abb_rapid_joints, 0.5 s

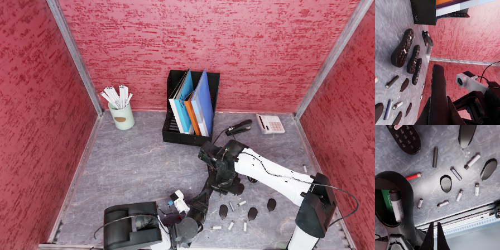R joints 49 103 91 -81 -5 74, 201 -59 147, -10 -1 -99, -43 -90 5, 4. L joints -76 102 18 78 -47 -99, 203 -3 129, 87 -48 -7, 9 3 100, 20. Camera -111 81 910, 65 -1 -76, -1 -100 1
T_ROB_R: MoveAbsJ [48.5,103.4,90.5,-81.0,-5.0,73.8], vmax, fine, tool0;
T_ROB_R: g_MoveTo 3.7;
T_ROB_L: MoveAbsJ [-76.3,102.3,18.4,77.6,-47.5,-98.9], vmax, fine, tool0;
T_ROB_L: g_MoveTo 20.2;

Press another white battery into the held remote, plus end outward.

T_ROB_R: MoveAbsJ [64.7,72.4,46.3,-59.9,14.6,80.0], vmax, fine, tool0;
T_ROB_R: g_MoveTo 26.4;
T_ROB_L: MoveAbsJ [-76.2,103.1,18.2,73.3,-47.5,-99.2], vmax, fine, tool0;
T_ROB_L: g_MoveTo 0.0;
